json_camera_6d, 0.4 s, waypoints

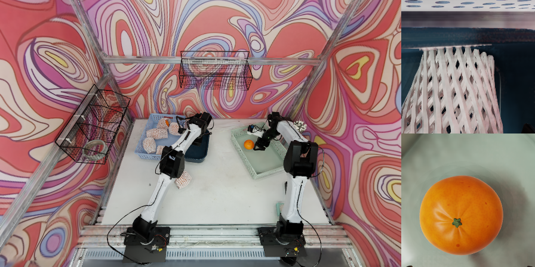R 351 66 1016, -29 49 82, 51 -65 56, 81. L -35 25 1059, -21 25 95, 17 -94 29, 80. Camera 882, 0 -64 -77
{"right": {"position": [0.351, 0.066, 1.016], "rotation": [-0.810, -0.584, 0.056, 0.508, -0.651, 0.565], "gripper": 0.081}, "left": {"position": [-0.035, 0.025, 1.059], "rotation": [-0.963, -0.223, -0.152, 0.172, -0.942, 0.288], "gripper": 0.080}}

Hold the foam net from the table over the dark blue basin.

{"right": {"position": [0.337, 0.027, 0.964], "rotation": [-0.786, -0.618, -0.025, 0.528, -0.692, 0.493], "gripper": 0.082}, "left": {"position": [-0.041, -0.023, 0.979], "rotation": [-0.922, -0.378, -0.078, 0.370, -0.924, 0.100], "gripper": 0.080}}
